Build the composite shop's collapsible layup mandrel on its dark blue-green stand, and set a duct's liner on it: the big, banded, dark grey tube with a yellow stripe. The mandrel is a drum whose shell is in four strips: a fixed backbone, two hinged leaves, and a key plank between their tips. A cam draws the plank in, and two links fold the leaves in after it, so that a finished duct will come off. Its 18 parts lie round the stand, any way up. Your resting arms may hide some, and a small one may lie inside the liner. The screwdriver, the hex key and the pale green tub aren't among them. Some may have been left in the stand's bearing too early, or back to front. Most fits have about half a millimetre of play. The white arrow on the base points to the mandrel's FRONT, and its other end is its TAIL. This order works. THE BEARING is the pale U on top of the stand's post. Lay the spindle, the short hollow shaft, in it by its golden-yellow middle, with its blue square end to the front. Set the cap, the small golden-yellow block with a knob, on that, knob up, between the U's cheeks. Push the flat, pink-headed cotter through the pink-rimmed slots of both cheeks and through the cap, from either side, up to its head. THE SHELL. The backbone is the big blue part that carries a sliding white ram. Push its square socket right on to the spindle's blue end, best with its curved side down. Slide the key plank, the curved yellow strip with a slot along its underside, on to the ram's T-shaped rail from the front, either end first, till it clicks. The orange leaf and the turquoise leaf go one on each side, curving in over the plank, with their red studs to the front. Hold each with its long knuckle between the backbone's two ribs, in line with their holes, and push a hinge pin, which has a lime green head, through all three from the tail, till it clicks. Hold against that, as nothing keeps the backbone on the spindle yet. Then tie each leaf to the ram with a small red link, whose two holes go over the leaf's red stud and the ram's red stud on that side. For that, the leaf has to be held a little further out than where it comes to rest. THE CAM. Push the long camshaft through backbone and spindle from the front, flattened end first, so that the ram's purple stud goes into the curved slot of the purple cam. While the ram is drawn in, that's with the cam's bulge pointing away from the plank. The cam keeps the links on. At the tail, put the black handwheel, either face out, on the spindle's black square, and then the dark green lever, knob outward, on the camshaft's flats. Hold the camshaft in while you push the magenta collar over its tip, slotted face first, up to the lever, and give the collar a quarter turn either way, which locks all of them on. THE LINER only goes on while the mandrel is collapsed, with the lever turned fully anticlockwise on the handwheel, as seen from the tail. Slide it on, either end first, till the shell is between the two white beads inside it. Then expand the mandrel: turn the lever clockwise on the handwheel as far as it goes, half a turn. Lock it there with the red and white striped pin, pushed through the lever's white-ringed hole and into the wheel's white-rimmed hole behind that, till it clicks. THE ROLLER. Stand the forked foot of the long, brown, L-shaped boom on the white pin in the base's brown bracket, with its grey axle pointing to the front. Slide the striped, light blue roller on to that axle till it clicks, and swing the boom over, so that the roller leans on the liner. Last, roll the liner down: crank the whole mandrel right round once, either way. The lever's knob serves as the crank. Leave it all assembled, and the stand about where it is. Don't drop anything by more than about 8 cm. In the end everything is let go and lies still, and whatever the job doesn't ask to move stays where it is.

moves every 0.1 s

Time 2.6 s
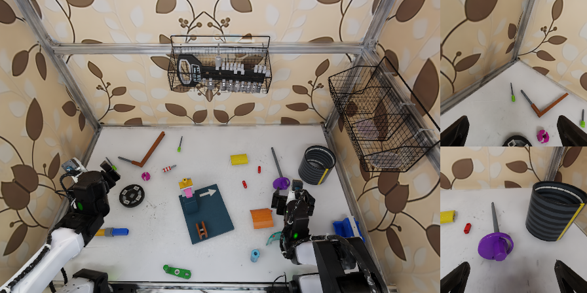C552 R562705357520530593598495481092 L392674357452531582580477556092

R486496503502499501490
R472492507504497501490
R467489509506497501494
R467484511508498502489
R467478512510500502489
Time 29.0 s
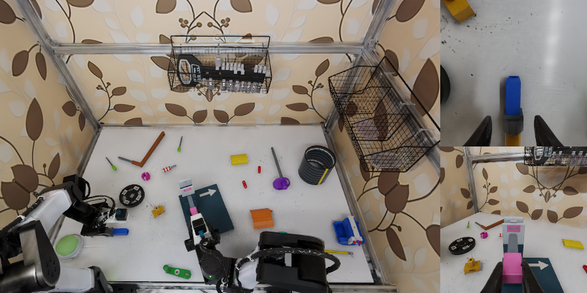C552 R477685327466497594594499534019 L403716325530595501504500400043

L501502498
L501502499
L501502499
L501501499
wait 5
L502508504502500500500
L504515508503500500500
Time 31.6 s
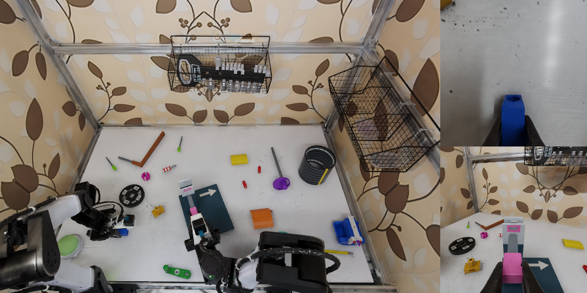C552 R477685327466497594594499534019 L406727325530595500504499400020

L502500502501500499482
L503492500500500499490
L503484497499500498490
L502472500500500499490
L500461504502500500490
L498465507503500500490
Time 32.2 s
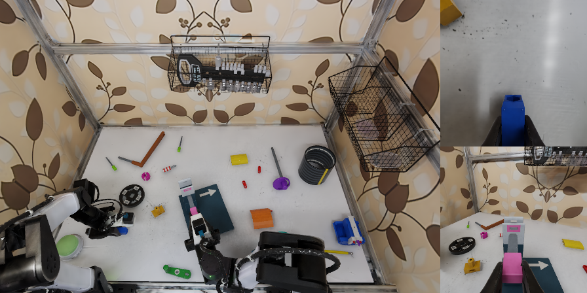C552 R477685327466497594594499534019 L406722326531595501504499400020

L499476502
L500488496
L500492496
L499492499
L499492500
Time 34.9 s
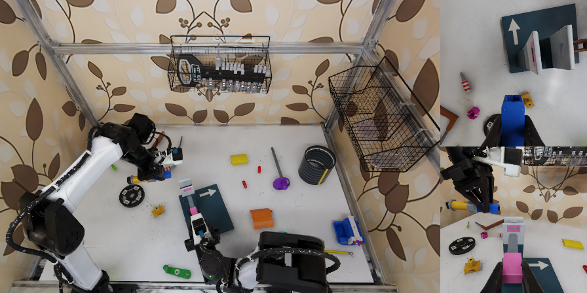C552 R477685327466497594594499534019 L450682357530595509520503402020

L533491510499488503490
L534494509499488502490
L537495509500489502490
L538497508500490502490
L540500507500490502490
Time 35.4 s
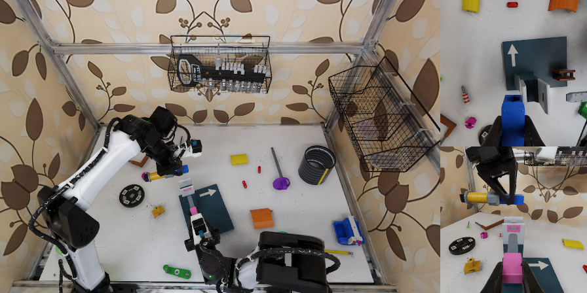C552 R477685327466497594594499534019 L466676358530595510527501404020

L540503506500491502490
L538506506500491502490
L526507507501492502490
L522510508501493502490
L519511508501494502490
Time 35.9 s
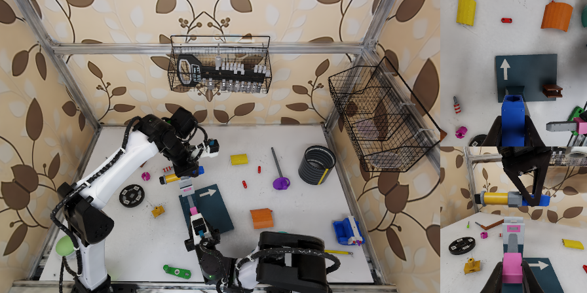C552 R477685327466497594594499534019 L477675356530595509532499405020

L521511510502495501490
L521512508502496501490
L519511508503496501490
L515508511504496501490
L513509512504497501490
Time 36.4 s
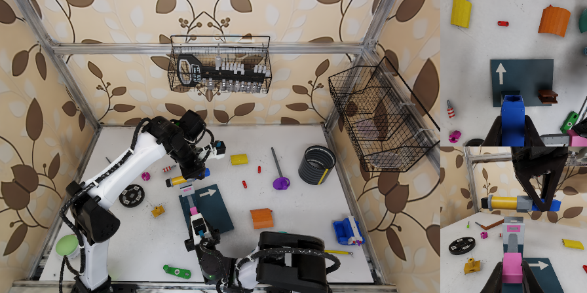C552 R477685327466497594594499534019 L482677355529595507533497406020

L512512512504497501490
L511515511503498501490
L512517510503498502490
L511518510503498502490
L510518509503498502490
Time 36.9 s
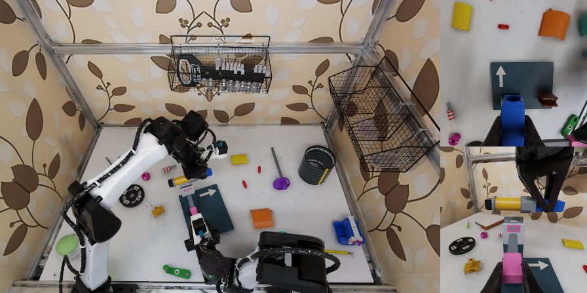C552 R477685327466497594594499534019 L483678355530595508534498406020

L508517510503498502490
L507515510503498502490
L507512511503498502490
L507512510503498502490
L506512509502498502490
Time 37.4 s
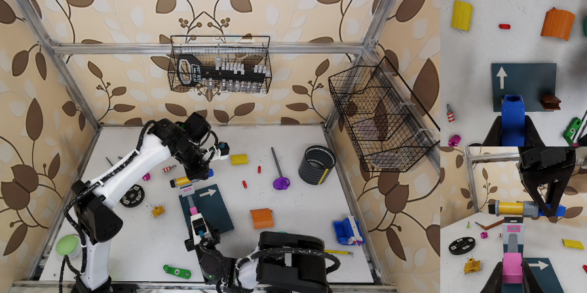C552 R477685327466497594594499534019 L485680356529595509534499406020

L504508506
L501503504
hold
hold
hold
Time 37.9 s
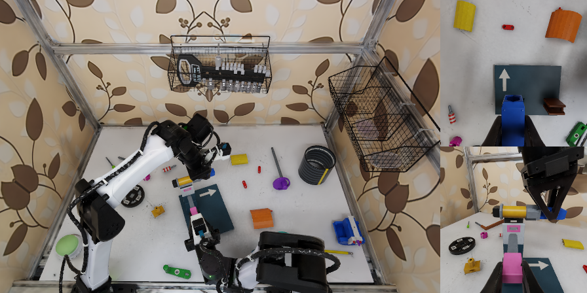C552 R477685327466497594594499534019 L485682358528595511535501406020

hold
L500501498500500498490
L500502497
L499501497
L500493499501500496490
L501489499502500496490
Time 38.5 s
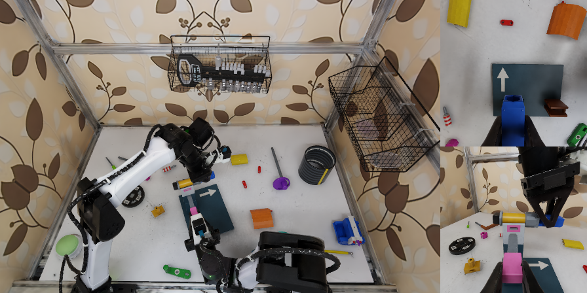C552 R477685327466497594594499534019 L485686357526596510536500407020

L500488498502500496490
L500487497502500496490
L500487498502500496490
L500485498502500496490
L500485498502500496490
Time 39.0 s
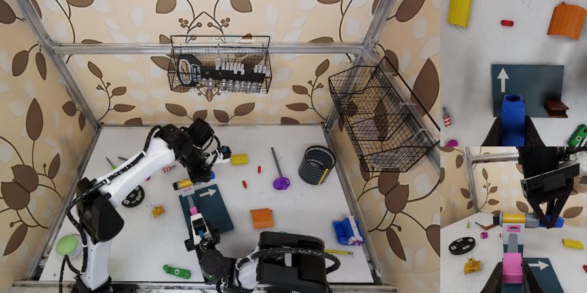C552 R477685327466497594594499534019 L485685357527596510536500407020

L501489497501500496490
L501495498
L501502499
L500506500
L500507500
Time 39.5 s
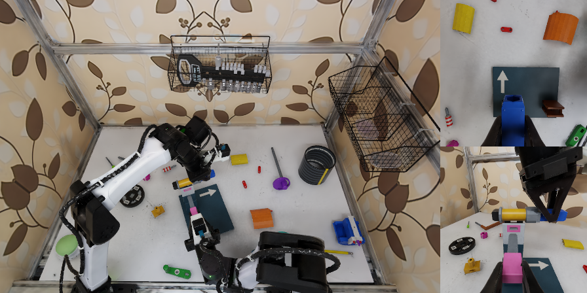C552 R477685327466497594594499534019 L486682357531595511535500407020

L500506500
L500505500
L500505500
L500505500
L500504500
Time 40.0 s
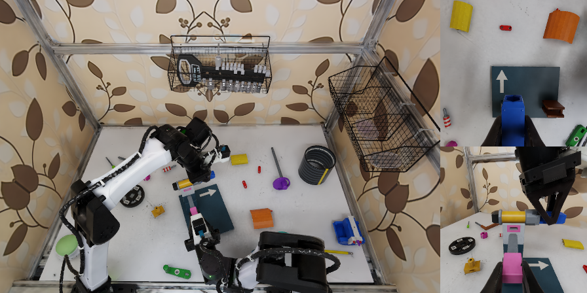C552 R477685327466497594594499534019 L486684356530595511535499407020

L500503501
L500503501
L500504501
L501505502501500500490
L501508502
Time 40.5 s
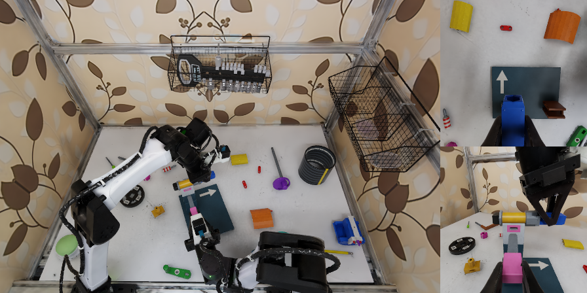C552 R477685327466497594594499534019 L486685357530595511536500407020

L502510502
L502511502
L501511501
L501511500
L501510500
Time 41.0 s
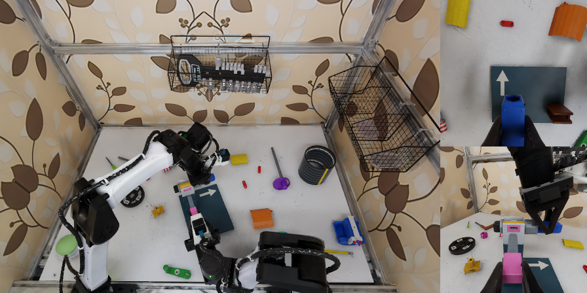C552 R477685327466497594594499534019 L485690357529595511536500407020

L501506500
L501503500
L501501499
L501502499
L501503499500500500490
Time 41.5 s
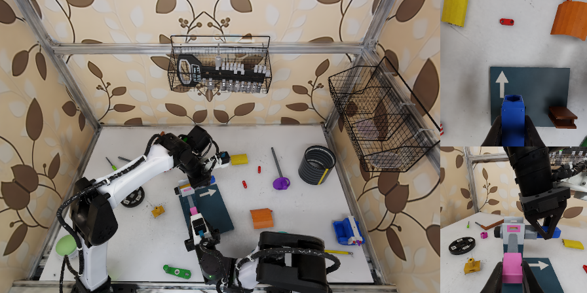C552 R477685327466497594594499534019 L485693358530595511536500407020

L500505498
L499506498499500501490
L499505498
L499505498
L499504498
L500504498
L499504498
L499503498
L499503498
L499503498
L499503498
L499503498
L499503498
L499503498
L499503498
L500503498
L500502499
L500502499
L500502499
L500503499
L500502499
L500502499
L500502499
L500502499
L500502499
L500501499
L500500500
L500500500500500500514
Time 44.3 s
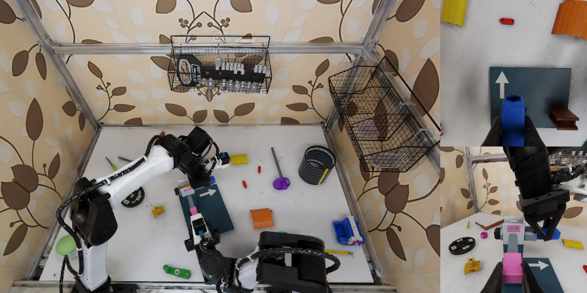C552 R477685327466497594594499534019 L485694358530595512536500407020

L500500500500500500513
L500500500500500500511
L500498502
L500498503
L500498503
L496491501
L493485498500501500500
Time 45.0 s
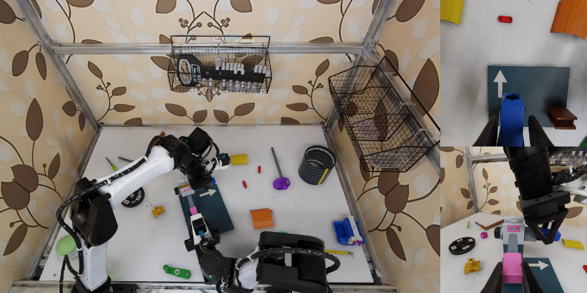C552 R477685327466497594594499534019 L485694357529595511536499407031

L491473498
L489461497501501499500
L491465498
L492475499
L494482500
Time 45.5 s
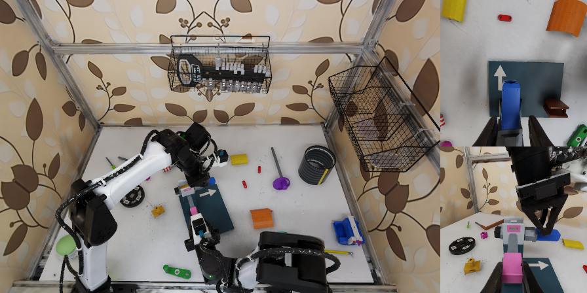C552 R477685327466497594594499534019 L483689355527596509537498407031

L497483501503501498500
L499482503504501497500
L499482504504501496500
L500483504504501496500
L500486503504501497500
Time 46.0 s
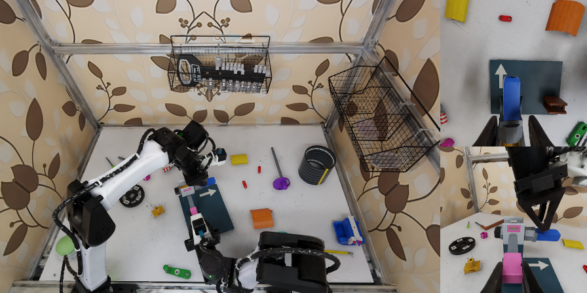C552 R477685327466497594594499534019 L482686355529595510536499407031

L501492501502501498500
hold
L501503500
L501503500
L501503500
L500503500
L500504500
L500504500
L500504500
L500504500
L500504500
R509494509501501495490 L490496509504497498500
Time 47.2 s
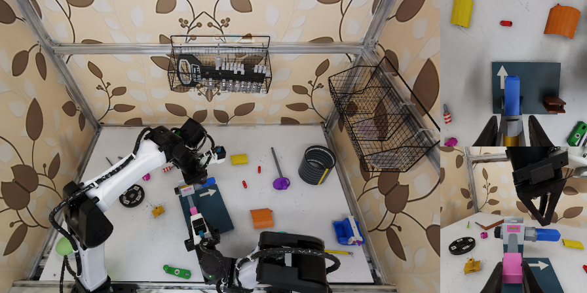C552 R477685327466497594594499534019 L482684356530595511535500407031

R518488519502502489490 L480489517508495495500
R524484525502503485490 L471482523512494492500
R527485528502504483490 L467477523514493490505
R524491528502503481490 L469475520515494490505
R522496529501503480490 L471480517514495491500
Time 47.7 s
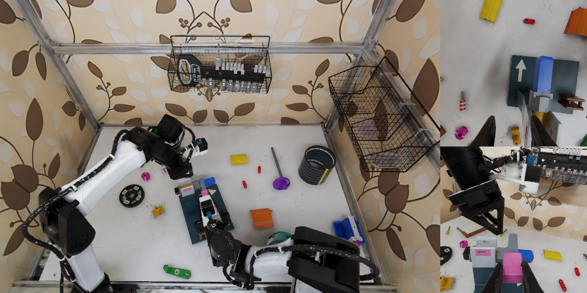C552 R487676338473497596596489526019 L469681362535591523545506411035

R515500522500502484490 L480487513511497493500
R506502510500499488490 L477496509510497494500
R498503502499497492490 L472503505509497495500
R496502499500497495490 L467506502508496496500
R497500499 L468507500508496496500
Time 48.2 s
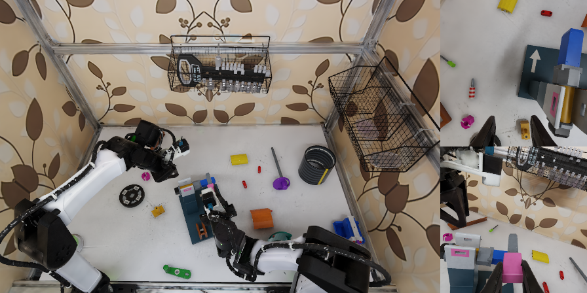C552 R490676343475501597594478525019 L456684363536588531552509415035

R498498499 L472511498507497496500
R498498500 L474516494506498496500
R499498500 L476520491505498497505
L479521488504499497505
L481522486504500497500
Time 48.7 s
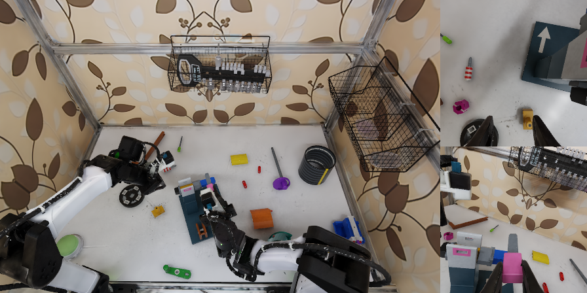C552 R490676342473501596594476526019 L444694358536588532556507418040

L483522485504500497500
L484524483503500497500
L487523482503500498500
L492515488503500498500
L494512490504501498500
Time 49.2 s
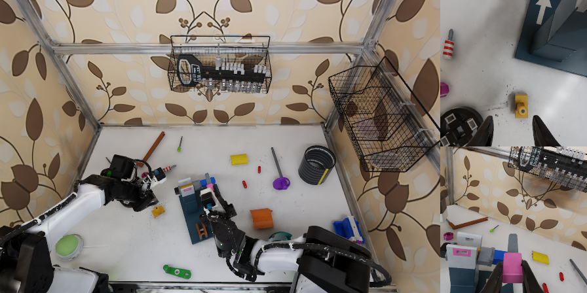C552 R490676342473500596594476526019 L437706349536588530558504418040

L495510492504501498500
L495511490503500498500
L496509490502500498500
L497507493503500498500
L497505495503500498500
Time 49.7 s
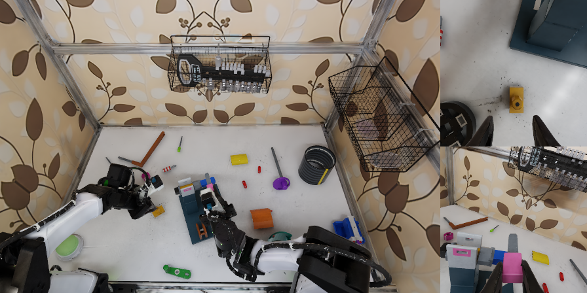C552 R490676342473500596594476526019 L435710345537588530558503419040

L498505495503501498500
L498504496
L498504495502501499500
L498504495
L499503496
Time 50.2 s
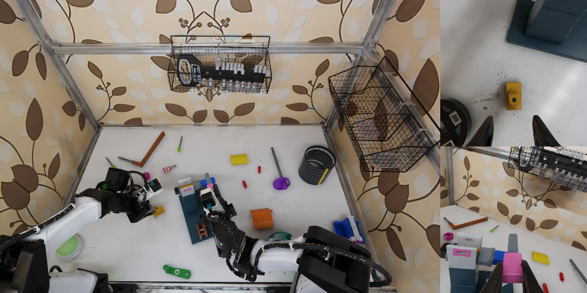C552 R490676342473500596594477526019 L434713342537588530558503418040

L499502497
L500500499
hold
hold
L504504505504500499500
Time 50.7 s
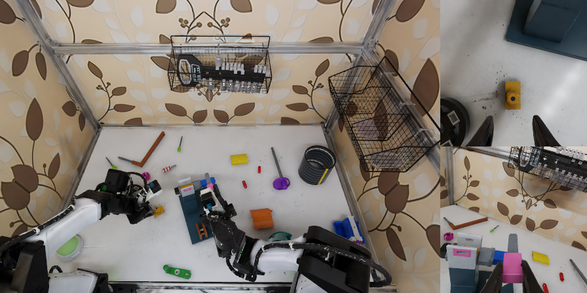C552 R490676342473500596594477526019 L434713342537588530558504418040

L507509510505499498500
L509513511503499499500
L509517510
L509517508
L507517505
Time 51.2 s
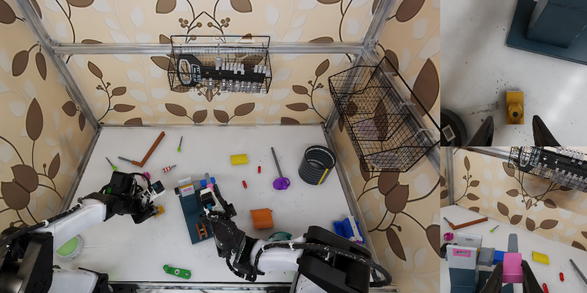C552 R490676342473500596594477526019 L436718345539586533557505418040

L505514504499499500500
L504514502
L502511502
L502508500
L501506500
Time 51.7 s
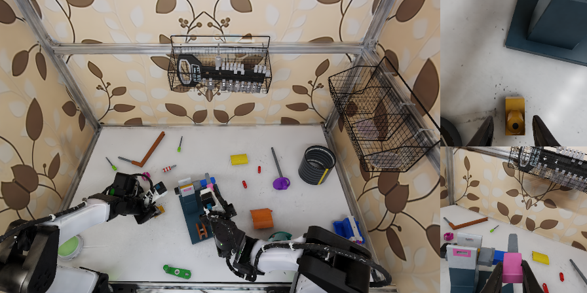C552 R490676342473500596594477526019 L437720346540586533557506418040

L501506500
L501507499498498501461
L501507498497498501461
L500506498498498502483
L499506497497499502485
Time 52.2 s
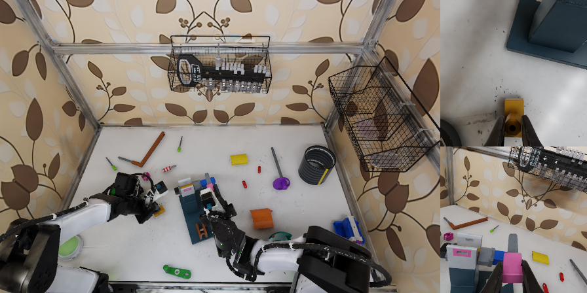C552 R490676342473500596594477526019 L438720346539585534558506418016

L499506497498499502485
L498506497497499501485
L497499494496500502490
L497492492495500502490
L497479495496500502490
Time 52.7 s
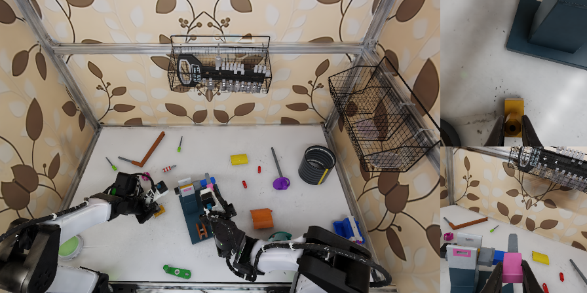C552 R490676342473500596594477526019 L438720346539586532558504419016

L499466498499500501490
L500467501
L502470506505500499490
L502477507505500499490
L502482507505501499490
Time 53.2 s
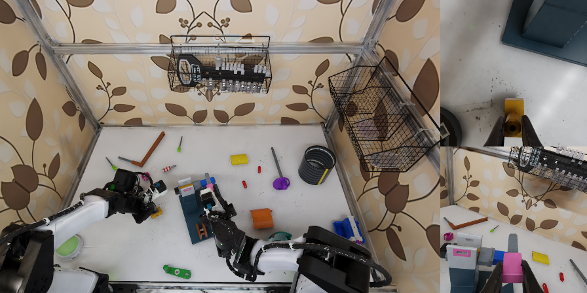C552 R490676342473500596594477526019 L437717343536589527558501419016

L502481509506501498490
L503480511506501498490
L503481511506501498490
L502486508505501498490
L501494503
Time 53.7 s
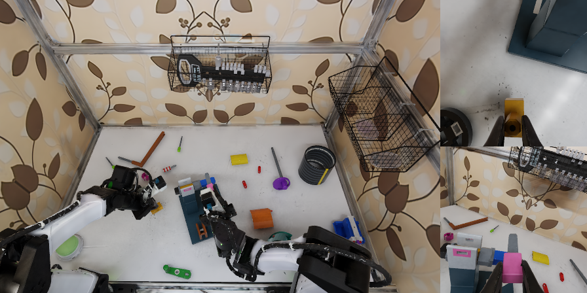C552 R490676342473500596594477526019 L438712346537587532558505419016

hold
L501502499
L501502499
L501502499
L501502499
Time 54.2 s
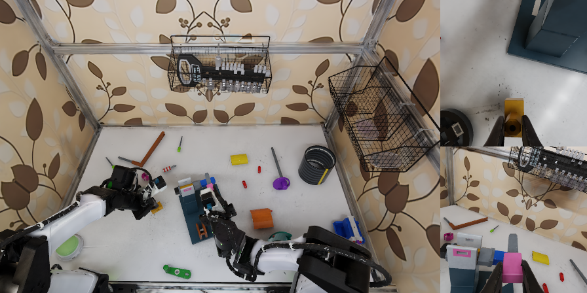C552 R490676342473500596594477526019 L438711346538587532558505418016

hold
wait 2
L500502500
hold
L505486505
L510470511499501501490
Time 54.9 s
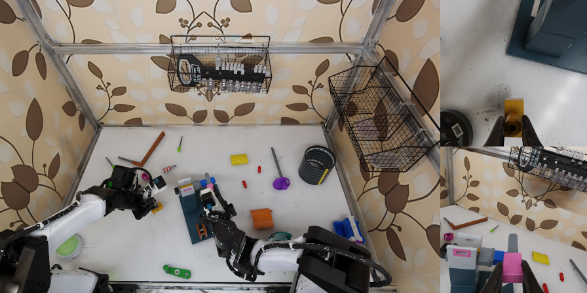C552 R490676342473500596594477526019 L438710346538587532557504418016

L516452519501502501490
L520442524503503501490
L521444518502503501490
L519449511500502502490
L522454503497503502490
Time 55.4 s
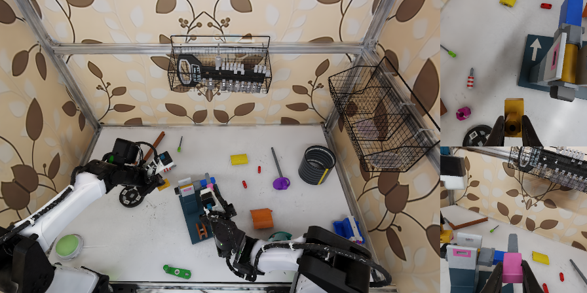C552 R490676342473500596594477526019 L448686357543582537551511415016

L526455498496504502490
L533461492495507502490
L537467486493508502490
L531482484492507503490
L522494485492504503490
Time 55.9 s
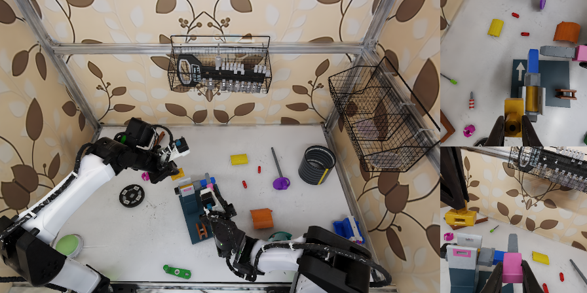C552 R490676342473500596594477526019 L463671355548582530540510409016

L513501488492502503490
L510501491494501502490
L510498494496501501490
L508496495
L507498496
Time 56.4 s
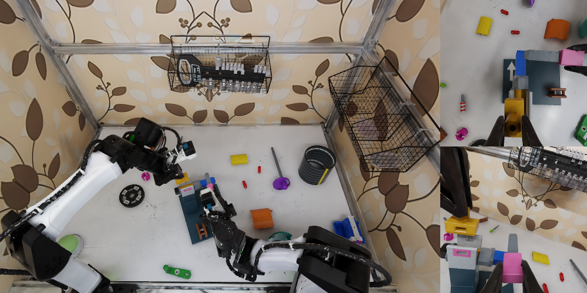C552 R490676342473500596594477526019 L467672352547585524536506407016

L507501497498500500490
L507504498
L507506498498500500490
L506505499
L505504499
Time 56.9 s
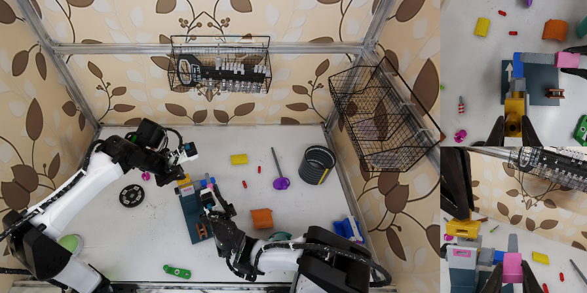C552 R490676342473500596594477526019 L468672352548585523535506406016

L504504499
L504505499
L504504499
L503505499
L503504499
L501503500
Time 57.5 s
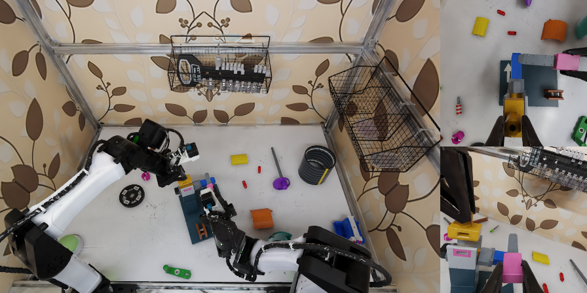C552 R490676342473500596594477526019 L469673351548585522535504407016

hold
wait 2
L499501499500501501490
L499503499
L499503499
L499503499
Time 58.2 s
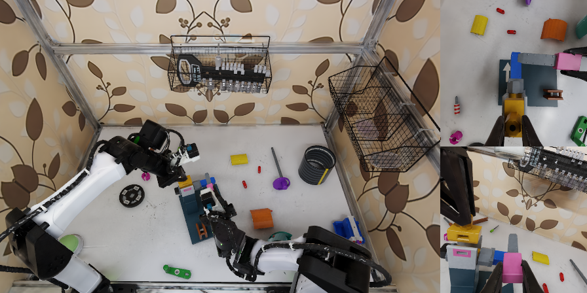C552 R490676342473500596594477526019 L469674351547586521536503407016

hold
L500501500
hold
hold
L500501500
hold
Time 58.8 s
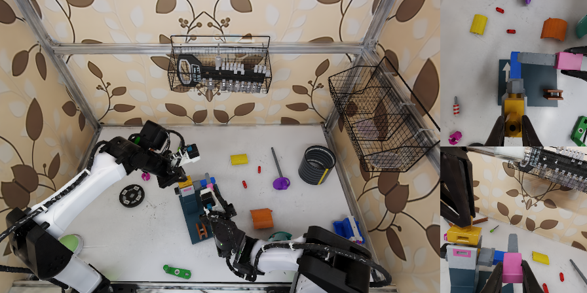C552 R490676342473500596594477526019 L469674351547586521536503407016

hold
L499500500
L500500500
L499501500
hold
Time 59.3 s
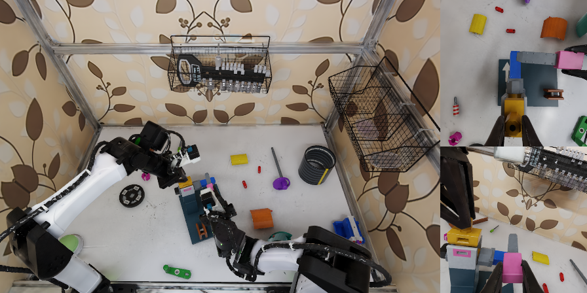C552 R490676342473500596594477526019 L469675351547586521535504406016

hold
L499500500
hold
hold
L499499500
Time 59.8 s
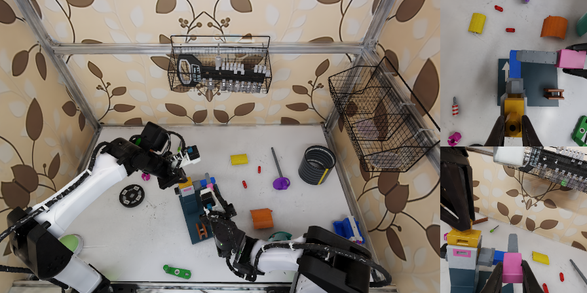C552 R490676342473500596594477526019 L469676351547586521535503406016

L499499501
L499500501
L499501500
L499501500
L500502501502500500490
L500503501
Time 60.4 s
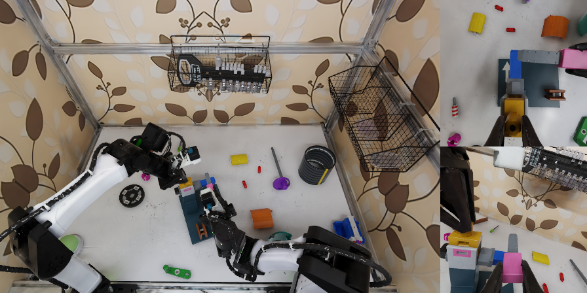C552 R490676342473500596594477526019 L469677351547586521535504406016

L500506501
L499505500
L499503500
L499502500501500500490
L499503499
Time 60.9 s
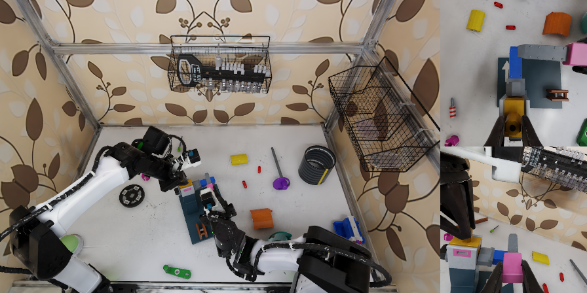C552 R490676342473500596594477526019 L469680351547586521535504406016

L498506498499500501490
L498507498
L498507498
L498507498
L498507498
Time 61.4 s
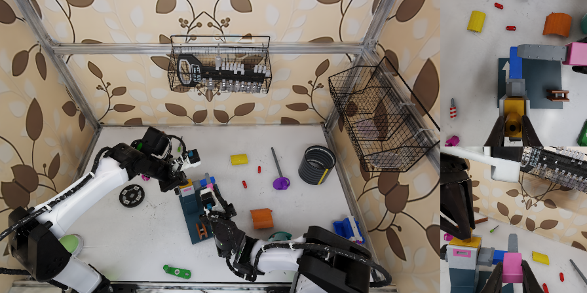C552 R490676342473500596594477526019 L469680351547585522535505406016

L498507498
L498507498
L498507498
L498506498
L498506498
L498506498
L498506498
L498506498
L498506498
L498506498
L499503499499500501490
L499500500500500500490
L499500500500500500514
L500501500500500500513
